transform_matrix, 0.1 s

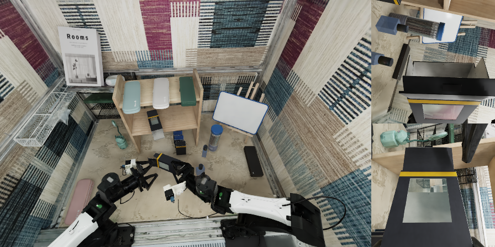R 213 4 239, 70 70 -14, 20 -1 98, 61. L 216 96 230, 58 -80 -16, 23 -3 97, 92. Camera -83 -31 900, 64 -4 -77, -6 -100 0
right matrix: -0.686 0.198 0.701 0.213 0.713 -0.009 0.701 0.004 0.145 0.980 -0.135 0.239; gripper: 0.061
left matrix: 0.780 0.229 0.582 0.216 0.603 -0.026 -0.797 0.096 -0.168 0.973 -0.158 0.230; gripper: 0.092

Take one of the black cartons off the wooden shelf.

right matrix: -0.685 0.203 0.700 0.213 0.713 -0.009 0.701 0.005 0.149 0.979 -0.138 0.239; gripper: 0.059
left matrix: 0.774 0.202 0.600 0.229 0.614 -0.004 -0.789 0.083 -0.157 0.979 -0.127 0.240
